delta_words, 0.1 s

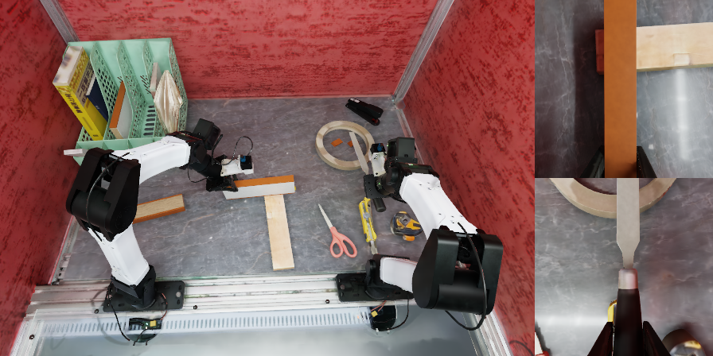R 322 750 440, 3 91 41, 99 -7 9, 22. L -92 775 462, 53 85 2, 4 -1 -100, 22. Camera 848, 1 85 53, 100 -1 0

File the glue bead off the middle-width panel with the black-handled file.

R left 33 up 17 near 4 tipaway 4 cw 2 tipleft 1 close 22 L right 0 close 22
